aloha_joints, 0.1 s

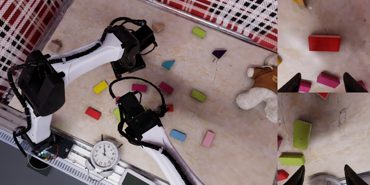R joints 57 109 79 -57 -1 85, 194 -5 68, 0 3 -100, -47 -88 -3, 68. L joints -25 124 101 -65 -1 -72, 384 131 62, 1 1 -100, 73 -68 0, 73. Camera 162 -9 766, 21 9 -97, 42 -91 1
[-0.436, 2.170, 1.762, -1.137, -0.022, -1.255, 0.77, 0.989, 1.911, 1.375, -1.003, -0.012, 1.478, 0.72]

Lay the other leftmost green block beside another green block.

[-0.356, 2.243, 1.874, -1.179, -0.011, -1.137, 0.78, 1.042, 2.049, 1.589, -1.082, -0.008, 1.540, 0.73]
